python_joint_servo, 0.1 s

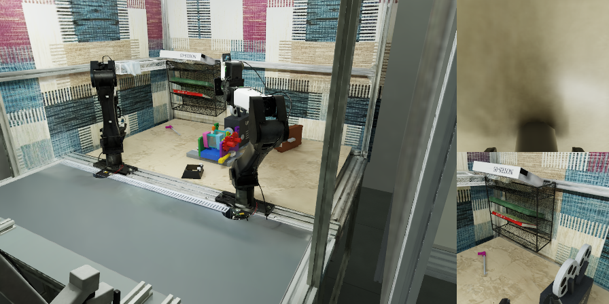R joints 46 47 45 5 7 -5, 254 -87 362, 78 62 3, 62 -79 5, 28. L joints 46 84 45 -51 0 28, 153 465 25, -1 0 -100, 32 -95 -1, 49. Camera -864 -705 576, 82 44 -37, 47 -88 0
right.servo_j([0.794, 0.826, 0.783, 0.091, 0.118, -0.084])
right.gripper.move(0.028)
left.servo_j([0.806, 1.469, 0.787, -0.885, 0.006, 0.490])
left.gripper.move(0.049)

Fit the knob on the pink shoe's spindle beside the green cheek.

left.servo_j([0.800, 1.469, 0.783, -0.872, 0.019, 0.475])
